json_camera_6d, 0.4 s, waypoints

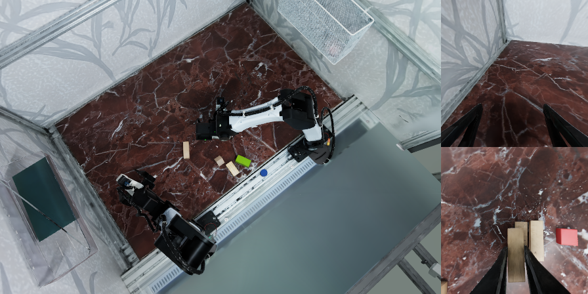R 0 -103 1085, -6 -29 96, 100 -4 5, 23. L -357 135 994, -74 -42 52, 59 -78 21, 92. Camera 1064, 0 -26 -96
{"right": {"position": [0.000, -0.103, 1.085], "rotation": [-0.027, -0.957, -0.289, 0.998, -0.044, 0.054], "gripper": 0.023}, "left": {"position": [-0.357, 0.135, 0.994], "rotation": [-0.317, -0.470, -0.824, 0.592, -0.777, 0.214], "gripper": 0.092}}

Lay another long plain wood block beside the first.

{"right": {"position": [0.007, -0.113, 1.087], "rotation": [-0.010, -0.947, -0.321, 1.000, -0.016, 0.015], "gripper": 0.012}, "left": {"position": [-0.357, 0.135, 0.994], "rotation": [-0.316, -0.469, -0.825, 0.593, -0.777, 0.214], "gripper": 0.092}}
